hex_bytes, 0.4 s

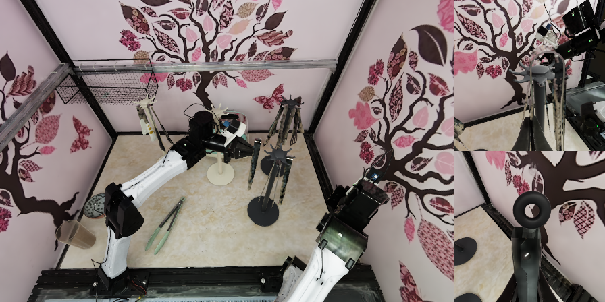R 366 554 288, 58 48 65, 75 0 -67, 18. L 81 507 414, 96 4 -29, -29 8 -95, 3. Camera 883, -1 77 64, 100 2 0

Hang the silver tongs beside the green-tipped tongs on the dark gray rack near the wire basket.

800800800800800800FFF78A80392D7F17FF7FFFFF
